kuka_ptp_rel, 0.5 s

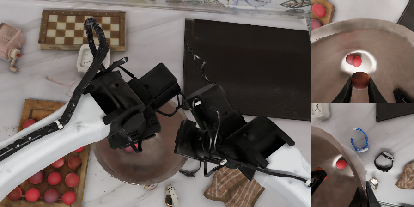R joints 33 72 59 -54 -3 47, 232 -137 160, 31 26 -92, -18 -93 -32, 8. L joints -54 112 104 -70 -2 -73, 255 -33 162, 16 -14 -98, 32 -93 19, 28. Camera -4 -7 863, 42 -9 -90, -4 -100 8

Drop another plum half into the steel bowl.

R: GRIP(0.0)
L: PTP_REL {A1 -0.11, A2 -0.09, A3 -1.30, A4 -0.77, A5 -0.22, A6 0.07}
L: GRIP(26.7)
